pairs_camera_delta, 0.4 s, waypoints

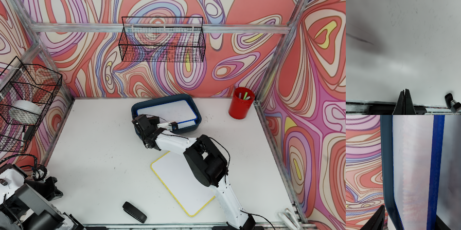R -87 38 997, 6 -33 94, 15 94 32, 53. L -452 319 798, 27 49 83, 80 -60 10, 0. Camera 883, 0 -65 -76

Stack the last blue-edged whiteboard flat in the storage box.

R: position x=+4 y=+11 z=-10 rotation rx=-13.3 ry=-5.0 rz=-4.4 grip=+10 | L: position x=+0 y=+0 z=+0 rotation rx=+0.0 ry=+0.0 rz=-0.1
